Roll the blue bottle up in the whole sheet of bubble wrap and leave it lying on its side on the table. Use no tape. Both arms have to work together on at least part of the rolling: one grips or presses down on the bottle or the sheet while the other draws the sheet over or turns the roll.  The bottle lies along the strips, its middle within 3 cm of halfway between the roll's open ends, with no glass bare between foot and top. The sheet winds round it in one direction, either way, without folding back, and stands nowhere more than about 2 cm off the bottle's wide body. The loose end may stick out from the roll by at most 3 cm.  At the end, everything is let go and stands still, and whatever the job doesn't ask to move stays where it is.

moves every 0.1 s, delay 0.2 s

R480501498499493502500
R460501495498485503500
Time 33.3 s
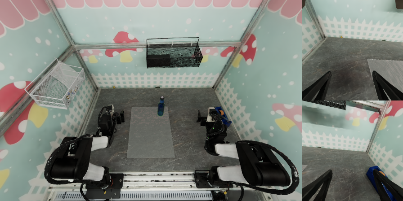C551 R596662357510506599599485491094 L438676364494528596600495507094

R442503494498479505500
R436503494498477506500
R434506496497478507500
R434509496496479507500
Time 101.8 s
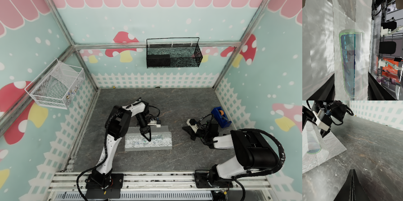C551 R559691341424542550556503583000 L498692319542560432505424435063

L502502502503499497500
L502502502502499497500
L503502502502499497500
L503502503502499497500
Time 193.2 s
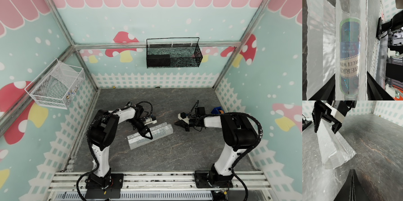C551 R546692350411543514517504598000 L500691323565566463529433432057

L498504495498501503490
L498505495498501503490
L497505495499501503490
L497504495499501503490
L497504496499501503490
L497504496499501503490
L497504496499501503490
L497505496499501503490
L497504496499501503490
L497504497499501503490
L497504497499501503490
L497504497499500503490
L497504498499500503490
L497504498499500503490
L497504498499500503490
L497504498499500503490
L497504498499500503490
L497504498499500503490
L497504498499500503490
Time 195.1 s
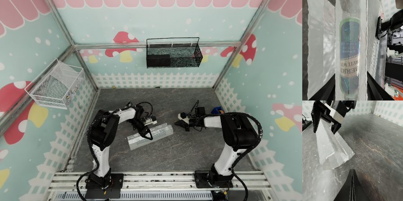C551 R546692350411543514517504598000 L500692322565566462528432432056

L498502499499500502514
L499499499499500500512
L500496500499500499520
L501492503501500498512
L500492506502500499518
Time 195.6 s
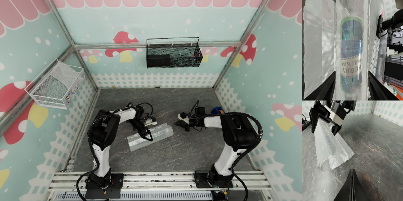C551 R546692350411543514517504598000 L500692321564566460529431433069

L499492508503500500512
L497490513504499501509
L495488519505499501500
L494483523505499501500
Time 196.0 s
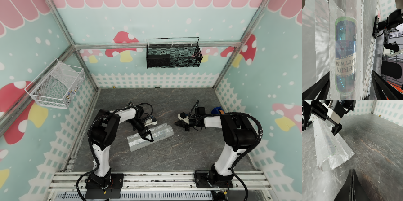C551 R546692350411543514517504598000 L500690319565563457527429435089

L495478525505499499500
L497474523511498500500
L500470520517498501500
L504468515525498503500
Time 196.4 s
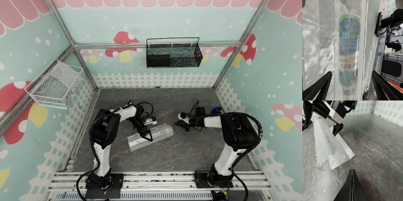C551 R546692350411543514517504598000 L498690321560567456530431435091

L505465515533498505500
L509467515537498505500
L512471518538497504500
L513476518539496504500
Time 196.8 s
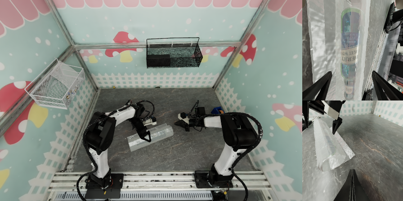C551 R546692350411543514517504598000 L495688320549580467535447423091

L514477517541496504500
L517475515544496504500
L520472514546496503500
L522470513548496502500
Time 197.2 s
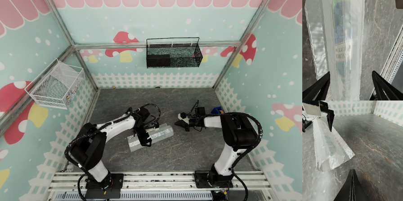C551 R546692350411543514517504598000 L494689316534594492536479409091

L524469511549496501500
L523467516537495495500
L521465522525493489500
L520464527516492484500
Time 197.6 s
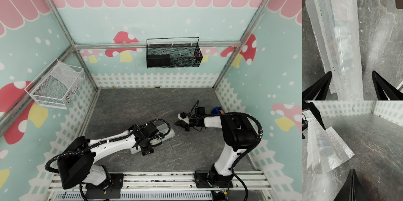C551 R546692350411543514517504598000 L496691311518595527527522406091

L519466523511493483500
L519468518508495484500
L520469515507496484500
L518472513506497485500
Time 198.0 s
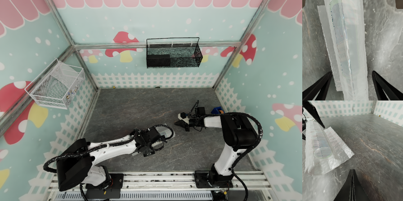C551 R546692350411543514517504598000 L496690313516591539528534410091

L516478510504499489500
L512486506502500493500
L509493502500501496500
L505498499
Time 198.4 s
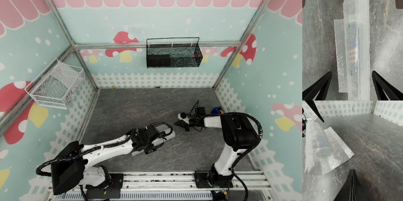C551 R546692350411543514517504598000 L499684317524586545535535413091

L502501498
hold
hold
hold
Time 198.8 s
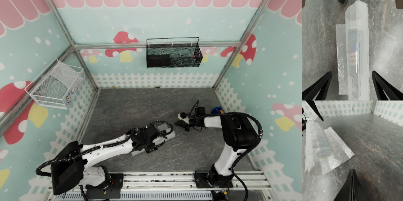C551 R546692350411543514517504598000 L501683317527585545536534413091

hold
L501509497500499501500
L502517494500497501500
L501524494500496501500
L498531494500496503500
L493534497499497504500
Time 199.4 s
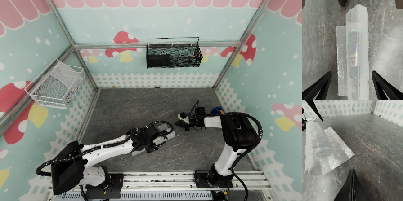C551 R546692350411543514517504598000 L503683317528585545538534414091

L492532501500498503500
L492527503
L492525504
L493520504503499504489
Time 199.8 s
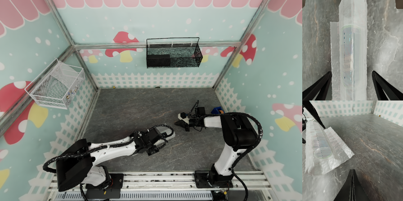C551 R546692350411543514517504598000 L503690316527585545539533414091

L493517503505500505489
L492514501508500507481
L491512500509500508486
L491511500510500509480
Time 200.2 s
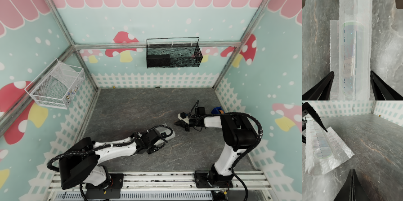C551 R546692350411543514517504598000 L503693318527584548541535416078

L490511501510499510487
L489511502511499510480
L487512502511499511484
L486513502508499509486
